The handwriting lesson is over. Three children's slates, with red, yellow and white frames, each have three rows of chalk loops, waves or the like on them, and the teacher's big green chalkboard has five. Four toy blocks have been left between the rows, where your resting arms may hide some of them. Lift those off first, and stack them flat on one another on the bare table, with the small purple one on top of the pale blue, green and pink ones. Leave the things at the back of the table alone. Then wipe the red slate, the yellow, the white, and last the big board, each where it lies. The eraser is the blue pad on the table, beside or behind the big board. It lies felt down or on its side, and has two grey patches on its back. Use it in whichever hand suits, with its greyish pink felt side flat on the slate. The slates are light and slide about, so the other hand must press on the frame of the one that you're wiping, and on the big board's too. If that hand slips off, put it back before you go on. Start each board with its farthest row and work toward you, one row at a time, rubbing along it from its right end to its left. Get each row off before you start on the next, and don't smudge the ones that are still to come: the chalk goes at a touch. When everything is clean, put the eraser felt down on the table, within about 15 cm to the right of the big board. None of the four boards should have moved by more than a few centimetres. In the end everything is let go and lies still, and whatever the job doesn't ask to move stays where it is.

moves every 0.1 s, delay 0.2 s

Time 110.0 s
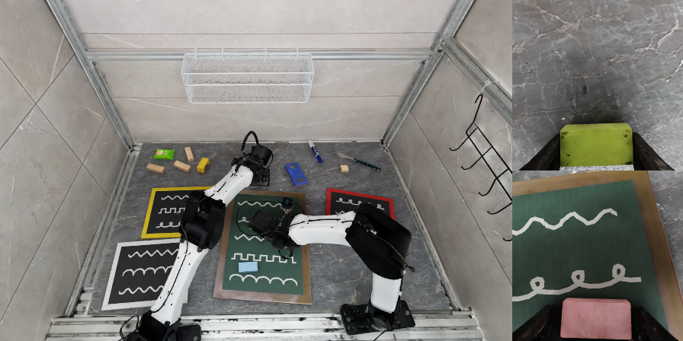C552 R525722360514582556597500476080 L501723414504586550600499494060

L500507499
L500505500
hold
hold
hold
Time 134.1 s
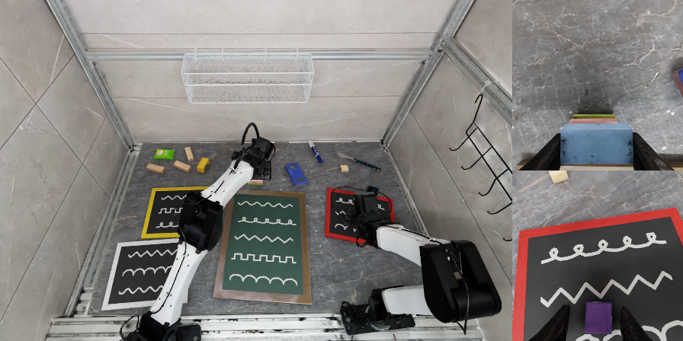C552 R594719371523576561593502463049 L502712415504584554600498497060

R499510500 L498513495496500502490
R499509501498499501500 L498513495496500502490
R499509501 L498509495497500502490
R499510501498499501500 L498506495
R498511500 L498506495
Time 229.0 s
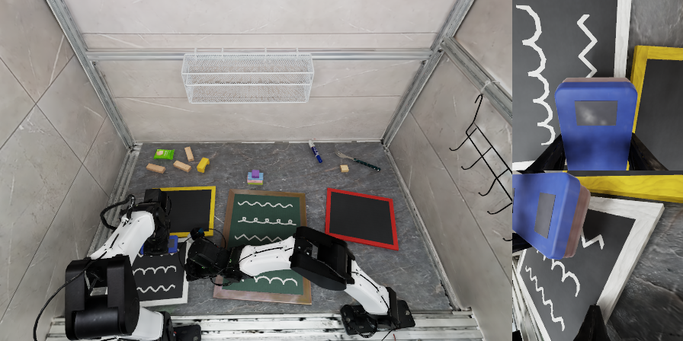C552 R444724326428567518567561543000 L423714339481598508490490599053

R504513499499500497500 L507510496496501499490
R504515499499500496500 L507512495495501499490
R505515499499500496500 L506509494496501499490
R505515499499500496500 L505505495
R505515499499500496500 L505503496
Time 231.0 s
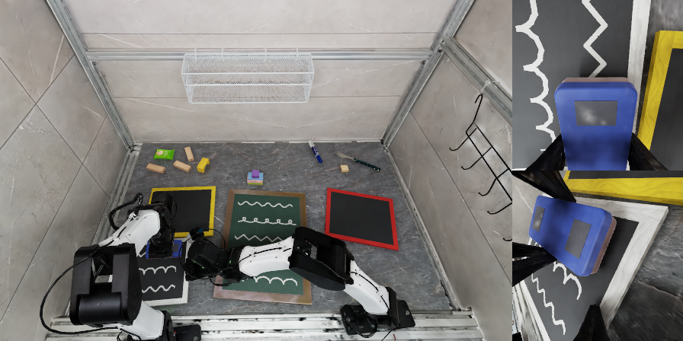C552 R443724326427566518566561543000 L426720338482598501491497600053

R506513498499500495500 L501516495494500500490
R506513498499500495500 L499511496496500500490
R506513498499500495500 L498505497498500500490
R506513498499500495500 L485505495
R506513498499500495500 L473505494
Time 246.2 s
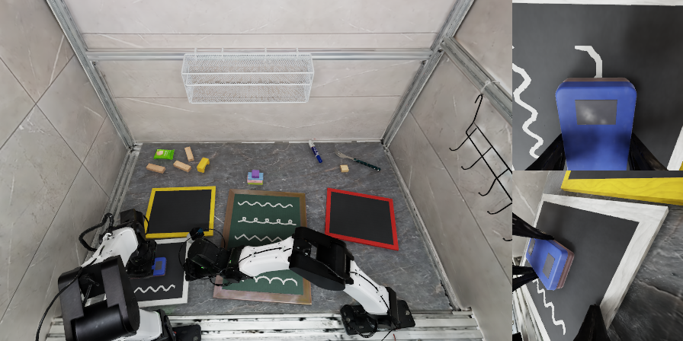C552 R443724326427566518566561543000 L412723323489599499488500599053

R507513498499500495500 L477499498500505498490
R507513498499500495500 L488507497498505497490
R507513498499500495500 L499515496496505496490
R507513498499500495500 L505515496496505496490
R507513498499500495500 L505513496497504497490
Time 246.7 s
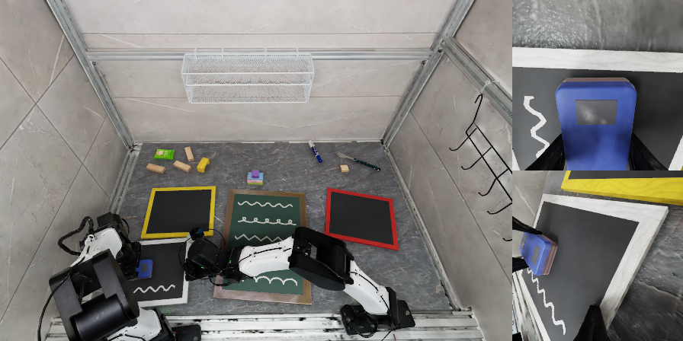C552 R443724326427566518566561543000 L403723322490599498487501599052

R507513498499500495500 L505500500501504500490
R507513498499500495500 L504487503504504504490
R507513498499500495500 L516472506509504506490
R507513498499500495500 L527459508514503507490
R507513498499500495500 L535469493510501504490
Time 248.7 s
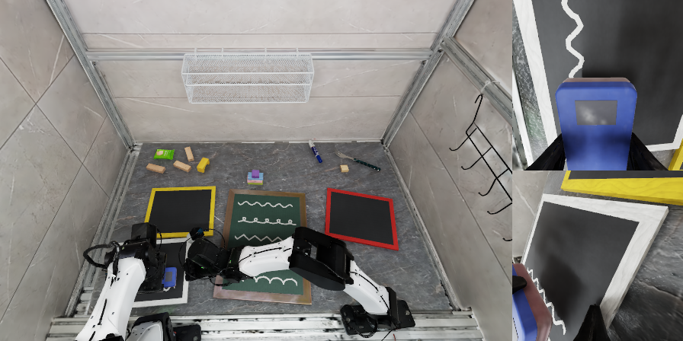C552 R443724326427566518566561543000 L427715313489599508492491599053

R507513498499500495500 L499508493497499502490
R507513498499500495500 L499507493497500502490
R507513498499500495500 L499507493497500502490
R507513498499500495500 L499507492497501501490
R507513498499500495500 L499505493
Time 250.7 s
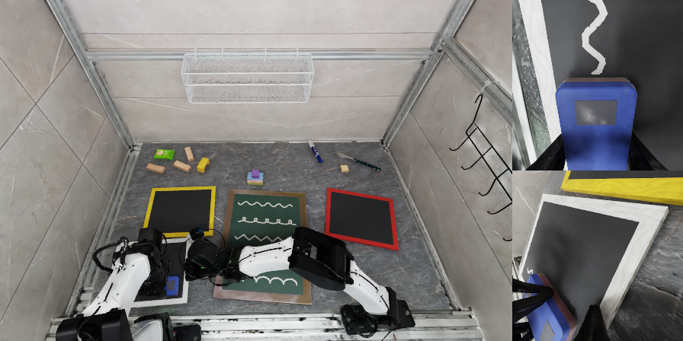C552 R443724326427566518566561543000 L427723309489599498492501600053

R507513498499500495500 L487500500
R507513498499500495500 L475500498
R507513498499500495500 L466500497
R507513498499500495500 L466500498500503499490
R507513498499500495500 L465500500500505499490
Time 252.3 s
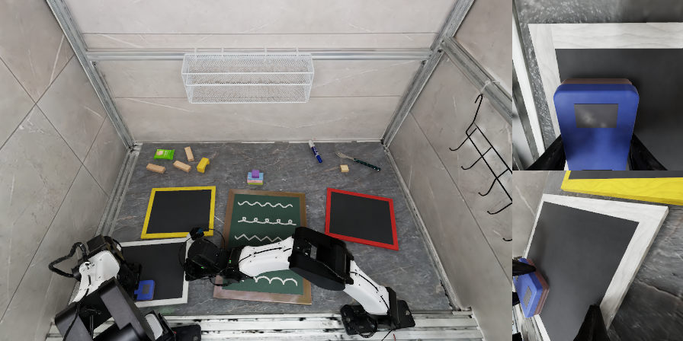C552 R443724326427566518566561543000 L408722306496600498491502600052

R499449500502500508500 L491455513512499512490
R496429501502500512500 L493453512512499510490
R496430501502500512500 L495466509508499507490
R493432501503500513500 L497480505505499503490
R493442501502500512500 L499491503
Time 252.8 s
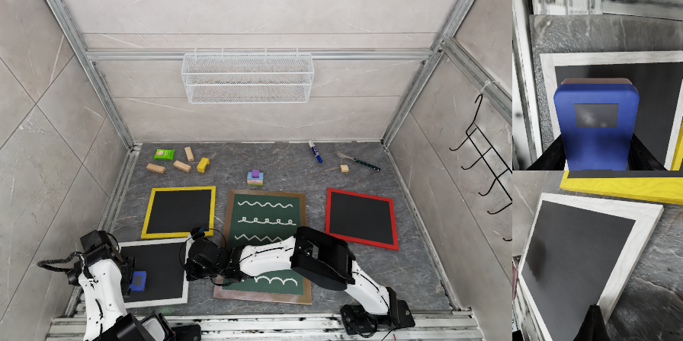C552 R444721326427566518566561543000 L404708310479597514493484599052

R494452501502500510500 L499494504
R494454501502500509500 L498493506
R494454501502500509500 L497493506
R494456501502500509500 L497493506
R494461501502500509500 L498495506
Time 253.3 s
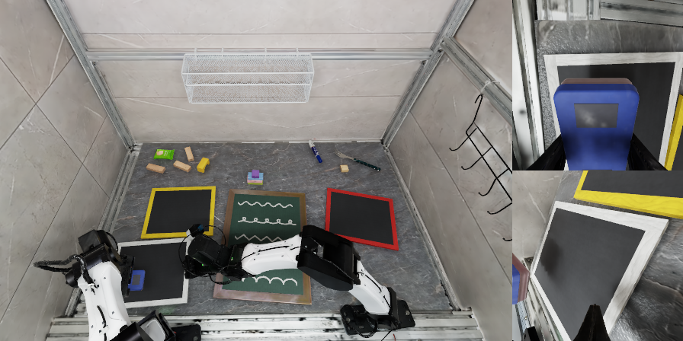C552 R444716326426564519565563543000 L405707310479597514493485599052

R496473501501500506500 L499498503
R497487500501500504500 L500500502
R498498500
hold
hold
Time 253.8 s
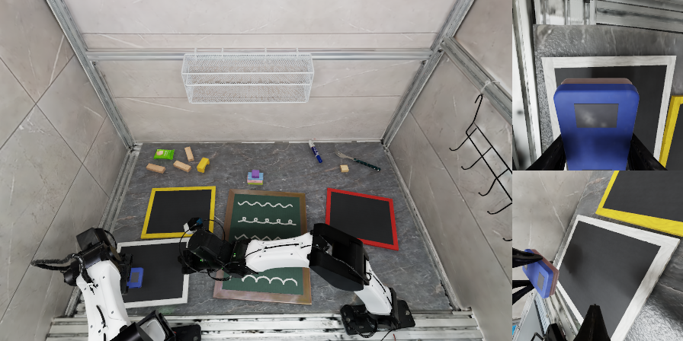C552 R442706326421558520560566544000 L404706311478596515492483598052

R500502500
R500503500
R501504500
R501504500
R501504500
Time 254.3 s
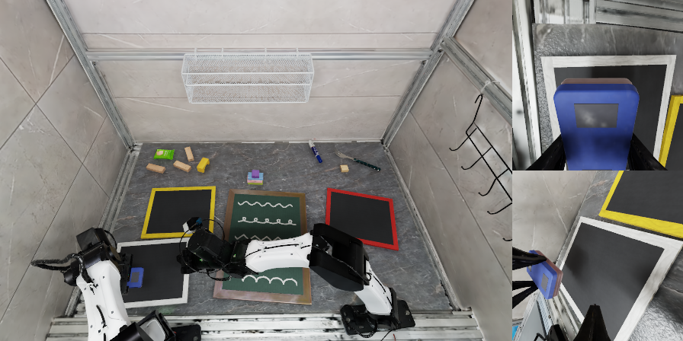C552 R442705327420557520559567545000 L404706311479597515492483598052

R500503500
R500502500
R500502500
R514501505502498496540 L511500502498505500490
R528500511504497493540 L523500502497510500490
R541498515507495490540 L533500501496514500490
R531490513506496493539 L524500495496509501490
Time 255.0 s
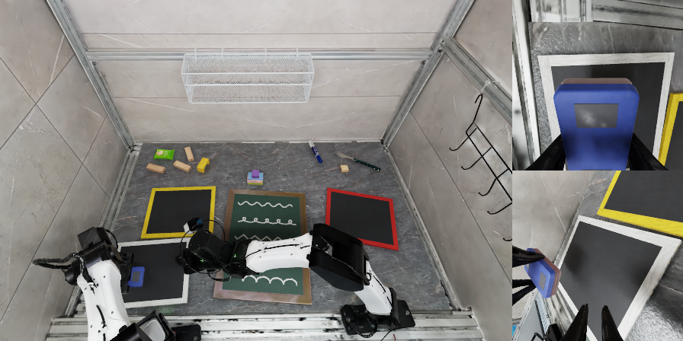C552 R444707326422559520560566545027 L406706312479597516496483598053

R531485515507495494531 L524503490494508501490
R534489513507493492512 L526506488492509501490
R545496513507492488500 L533507488491512501490
R534498510505493490500 L523507487492508500490
R535497510505493491500 L521507485492507501490
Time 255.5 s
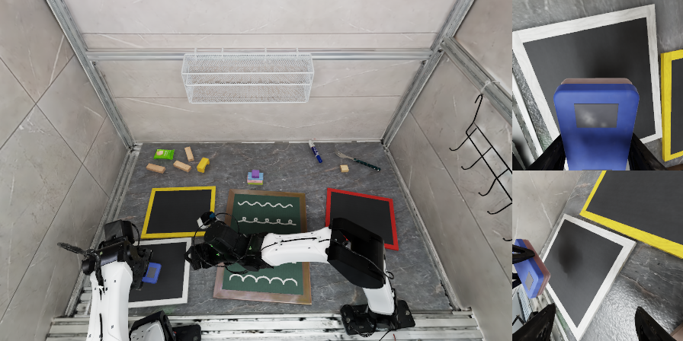C552 R458705332427565522565555553077 L419704316483597520518483597053

R538498509506492490500 L523508485492508501490
R546500510506491487500 L531507487492512502490
R535497508504493490500 L521507487493507502490
R535496509504492490500 L518507486493507502490
R539500508504491489500 L519506487492508503490
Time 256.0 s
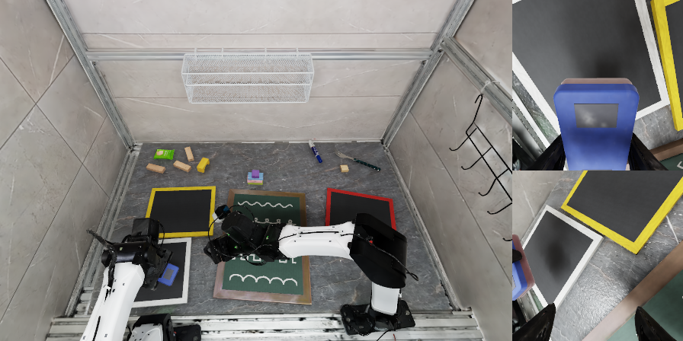C552 R472703338433570525567543560077 L432705316488597519536486592053

R547502508505490487500 L526506489492512503490
R537501506503493490500 L517505490493508503490
R537500506503492490500 L515503492495507503490
R539501506503491489500 L518501494495508504490
R547502507503490486500 L526499495496513503490
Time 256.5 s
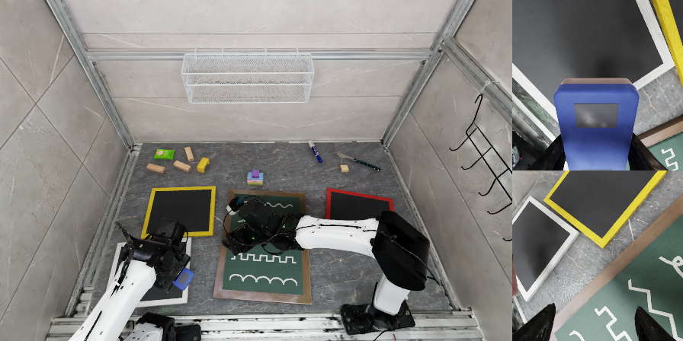C552 R484702343439574526567532566077 L442706315490598515548491587053

R538502505502492489500 L517499496496508503490
R537501504502491489500 L515500496497507503490
R541503503502490488500 L519500496497509503490
R548503504502489486500 L526500497497513503490
R538503503501492489500 L517500498498509503490
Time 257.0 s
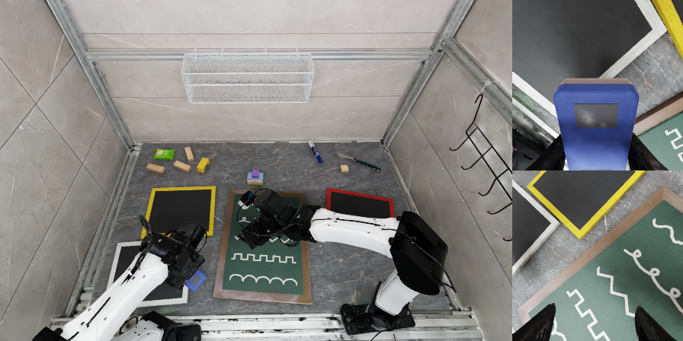C552 R496700348445579527566521572077 L452706315492599514561493579053

R538503501500491489500 L517500499498509503490
R540504501500490488500 L520500499498510502490
R548504502500489486500 L527500500497514502490
R539503501499491489500 L518500500498510502490
R538503499499490489500 L519501499498510501490
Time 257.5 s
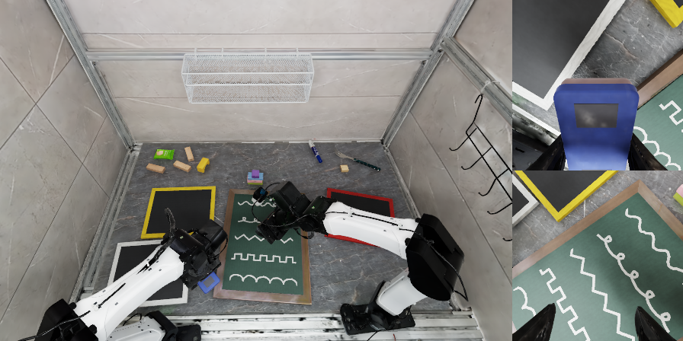C552 R510699353452583529563509577077 L463706315494599513574496567053

R540504499498489488500 L522501498498513501490
R546503500499488487500 L528501498497516502490
R537503499498491490500 L520501498498512502490
R535501497498490490500 L520500498498512501490
R538501498498489489500 L521500498498514501490
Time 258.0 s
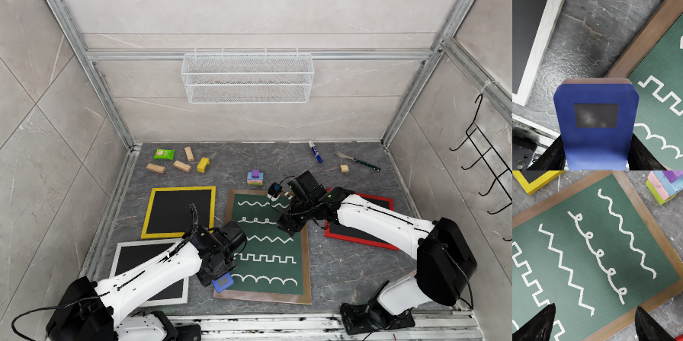C552 R527698360462587530558497582077 L475706317497599513585496553053

R545500501498488487500 L528500498497517502490
R535499500498491490500 L519502497497514502490
R533496500498489491500 L520502498498514502490
R535493502499489490500 L521501498498515502490
R543491506500489489500 L528501498498518502490
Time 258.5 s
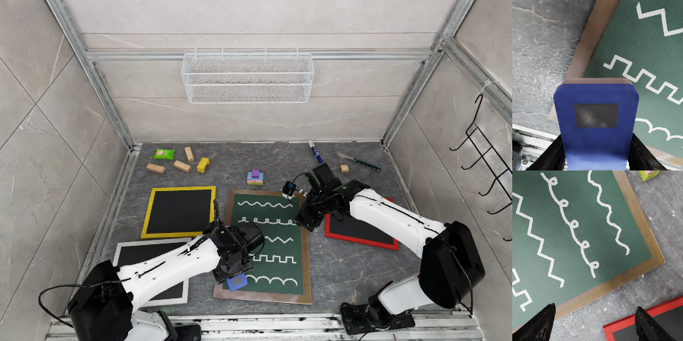C552 R540699362470591528549489586077 L485706317500599513592495539053

R532492503499491492500 L519501497498514502490
R532493501499490491500 L519501497498514502490
R536493502498489490500 L520501498498515502490
R543493505498489488500 L527501499498518502490
R534494502498491491500 L518502497498514502490
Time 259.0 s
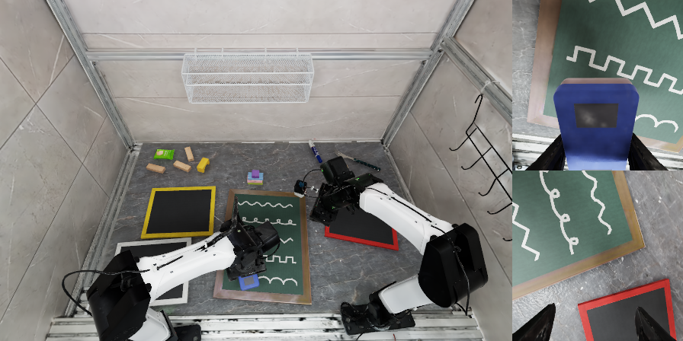C552 R553697367478593529540482590077 L497706318503599513597495522053

R532496501497490490500 L519502497499514502490
R535498500496489489500 L521501497499515502490
R542497504496489488500 L528501499499518502490
R534500502495492491500 L519502498499514503490
R533504500494490490500 L518503498499515503490
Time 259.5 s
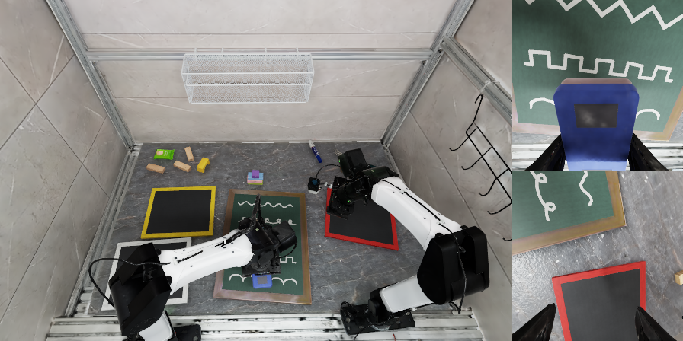C552 R568694372486594532530473591077 L509706319506599512600494504053

R535506500493489489500 L520502497499516503490
R540505504493489488500 L527502498499519502490
R543512505494490488500 L531502497499521503490
R540520504494489489500 L533503497499523503490
R531523501493490491500 L527503497499520503490
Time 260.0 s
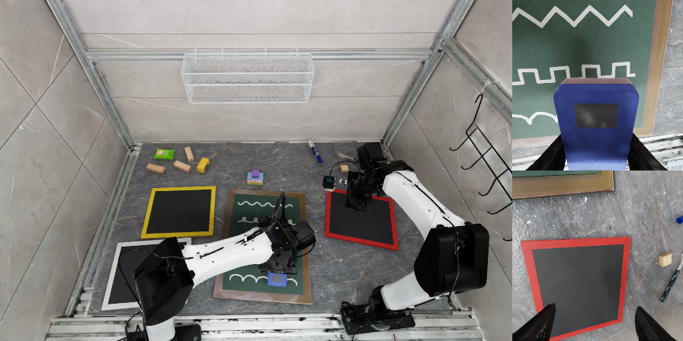C552 R583694377496595532519469593077 L521706320509599512599492485052

R518520498493492494500 L527503497499521503490
R508516493493494497500 L528503497500522504490
R503513490493496499500 L525502497500520504490
R501512489493498500500 L527503496500521504490
R501512488492499500500 L527504496500522504490
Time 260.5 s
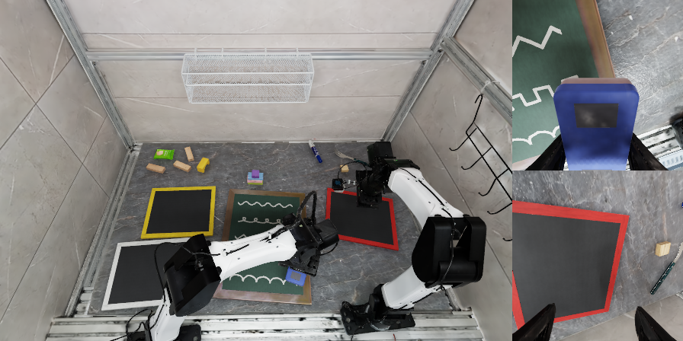C552 R590697380501594533509467594077 L538705321514598511592491461053

R502511487492500501500 L523503497500520504490
R501511488492500501500 L525505497500521504490
R501509489493500501500 L526506496501522505490
R499506492495500501500 L523505497501520504490
R499502495 L523513495501520504490
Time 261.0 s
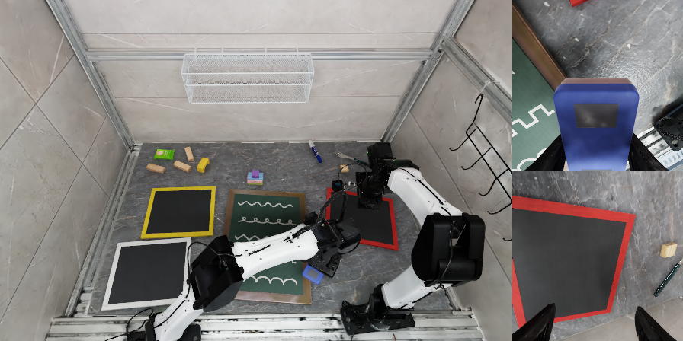C552 R591699379502596529508471595077 L550705322517598510581492443053

R499500498 L520518495500520505490
L522520497501519504490
L512517496500515505490
L502519494499510505490
L497518494499507505490
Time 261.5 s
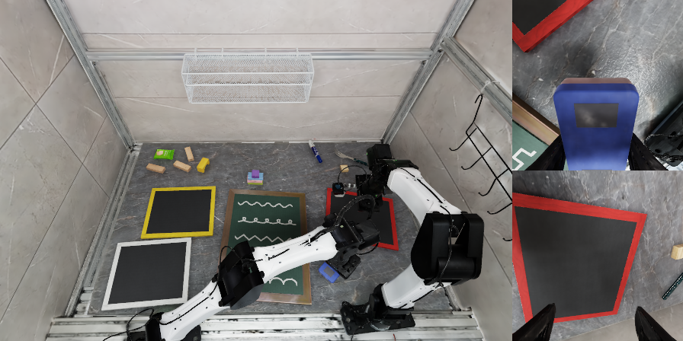C552 R591700377501597526508474596077 L565710323520597510566494425053

L497519496499505503490
L498522496499505503490
L499523496499504503490
L501518497500504502490
L501518497500503502490
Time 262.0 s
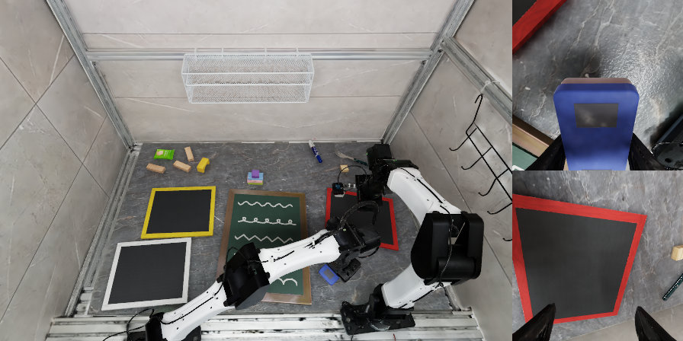C552 R591700377501597525508475596077 L565714322519598508562495422053

L499520497500503503490
L498522496499503503490
L497521496499503503490
L497517497499503503490
L498513497500502503490
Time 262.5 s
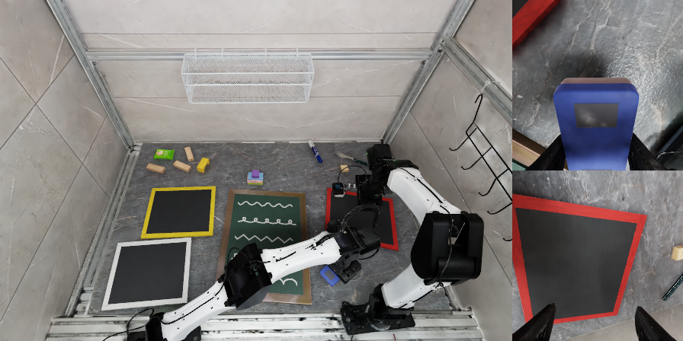C552 R591700377501597525508475596077 L566717322520598508561495421053

L498511497500502503490
L497510497500502502490
L498508497
L498507498
L498502498
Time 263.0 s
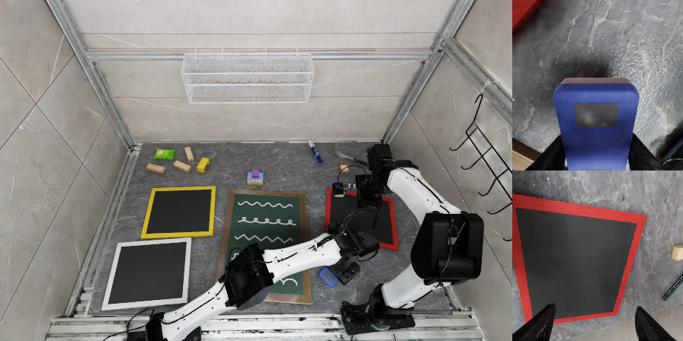C552 R591700377501597525508475596077 L566720322519598508560495420053

L498502499
L498502499
hold
L500498500
L500497500
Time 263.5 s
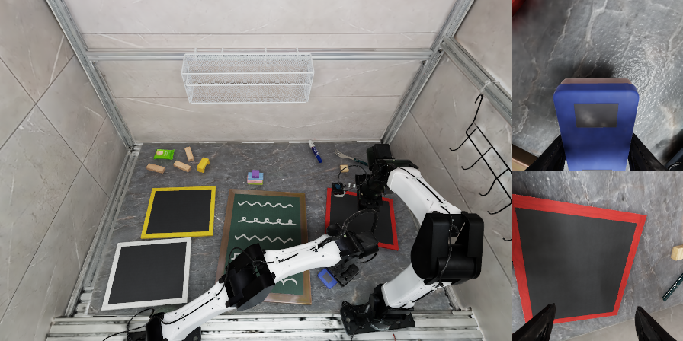C552 R591700377501597526508474596077 L565721321518598507559496420053

L500498500
L500498500
L500498500
L500498500
L500498500
L500497500500500500526
L500497500500500500526
L500497500500500500518
L500498500
L500498500
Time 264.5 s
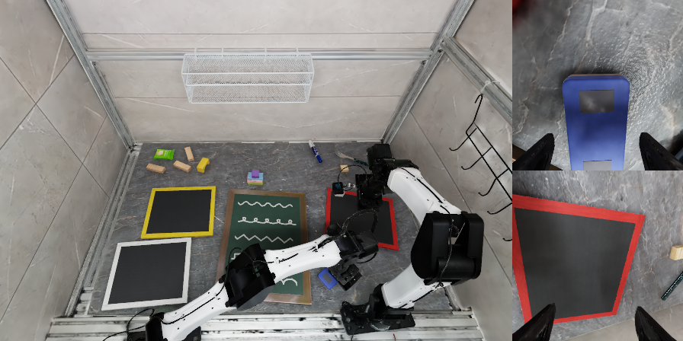C552 R591700377501597526508474596077 L565722321517598507559496420078

L500498500
L502483501501500497500
L504467502502500494500
L505454502503500491500
L497443505504498489500
L488439509504496488500
L483451509504496491500
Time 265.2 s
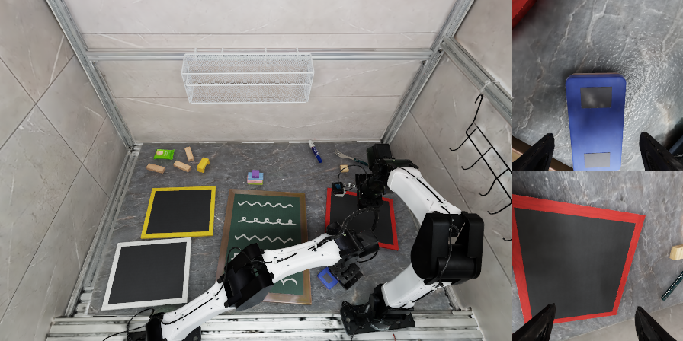C552 R591700377501597526508474596077 L566715322521597509559494419078

L476470514502494494500
L468488518501492497500
L459498521500490500500
L458495521500489499500
L461489521501489497500
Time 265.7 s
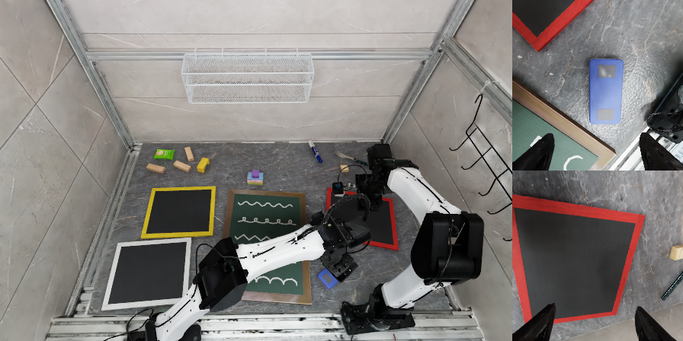C552 R591700377501597526508474596077 L556703323525596511562493422078

L462486520502489497500
R495503489498495501500 L461487520502489497500
R489505479496491502500 L460490520502489498500
R485507469493487503500 L457493520502489499500
R487506470494490503500 L471495515502492499500
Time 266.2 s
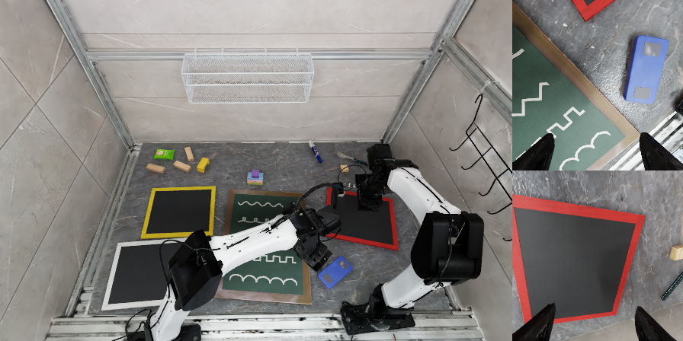C552 R590700377500597526507475596077 L537700329522597513571493430078

R485505467493488503500 L471495515502492499500
R482505464493487504500 L467495516502492499500
R480507457491485505500 L458496516502491500500
R484506464493488504500 L468495515502492500500
R485506464493488505500 L469494515503493500500
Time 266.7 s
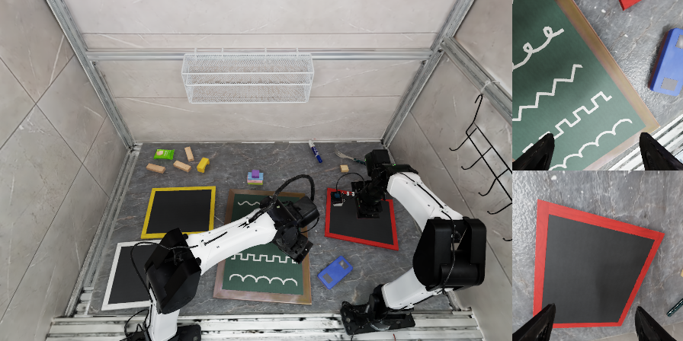C552 R586702368494598519494481598077 L523698334520597515578493438078

R483507462492486505500 L465496514502493501500
R480509456491484506500 L456498513501492502500
R484506464493488505500 L465498513502494501500
R485506463493488505500 L465497512502494501500
R484507461493487506500 L462499511501494502500
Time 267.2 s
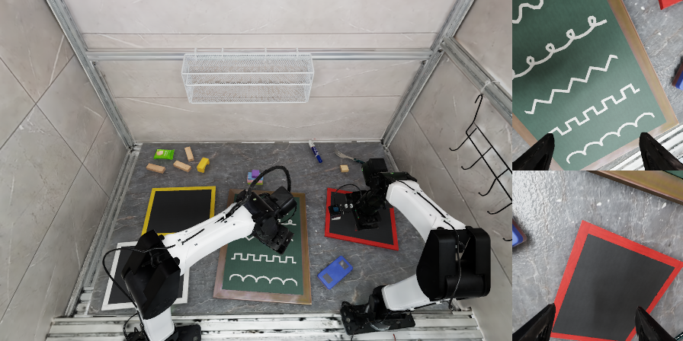C552 R580704358487598512481486597077 L510695339519597518584494447078

R481509455491484507500 L456499512501493502500
R480509452491483508500 L451499514501491502500
R479508452491483508500 L450501512501492502500
R480508452491484508500 L453503510500493503500
R479510450491483509500 L456512509500494502500
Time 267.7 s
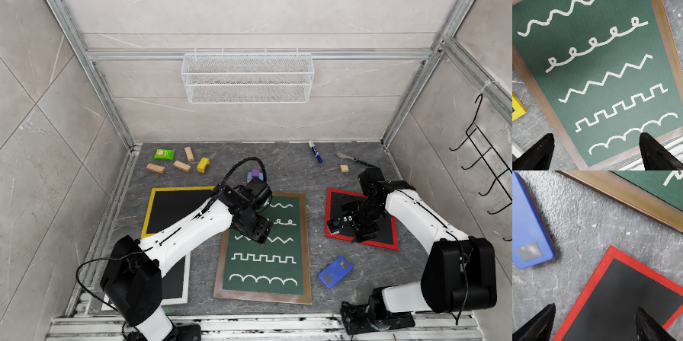C552 R575706348479598505466488593077 L495694344516596522589495455078

R480511450491484510500 L462519508500495502500
R482511452491485509500 L468522507500496501500
R487507463493489507500 L481515508
R489509469493491506500 L492506507503499499500
R491511471494492506500 L498502505503500498500
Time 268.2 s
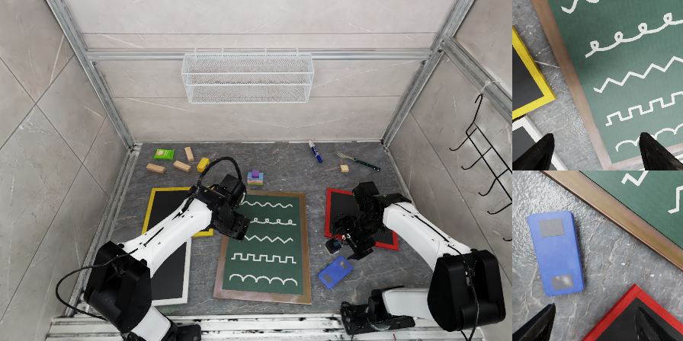C552 R568709336470595495451489587077 L480699347511597521593497463078

R491513471494492505500 L499502503
R492511474495493505500 L498502502
R492508478496494504500 L498503501
R494508479496495504500 L499502501
R494508479495496504500
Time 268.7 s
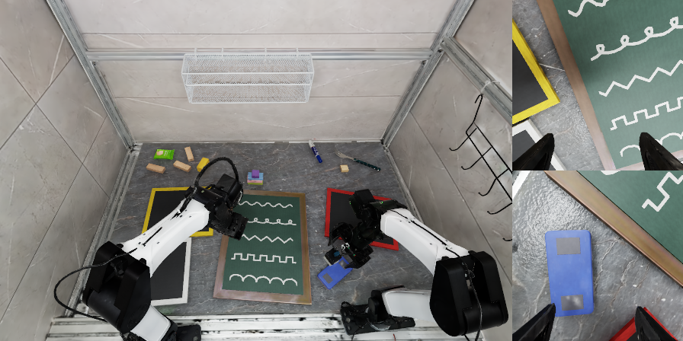C552 R566712331467594491446490583077 L480699348512597522593497463078

R495508479495496504500
R494508479495496504500
R495506480496496503500
R497504482496497502500
R498503484496498502500
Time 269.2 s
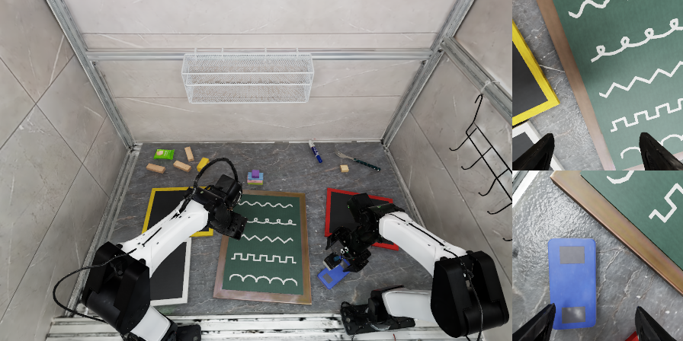C552 R564715328465593488443488581077 L480699348513596523593497463078

R499503484496498502500
R499503484495498501500
R499503484495499501500
R499502486496499501500
R500501489496500501500
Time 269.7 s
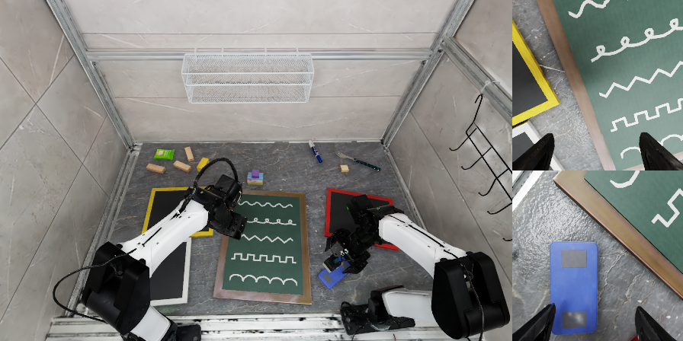C552 R564715327464593488442488580077 L480700348513596523593496463078

R500500493
R500500496
hold
hold
hold
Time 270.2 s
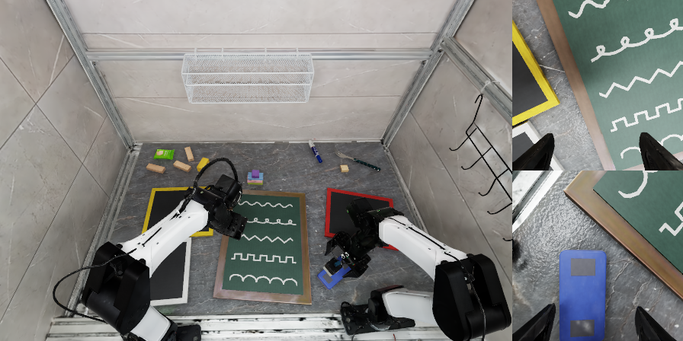C552 R563715325463592485441490580077 L480700348513596523593496463078

hold
R501507498498500499500
R502513496496500499500
R502516496495500498500
R502515499496500499500
R501512503498500499500
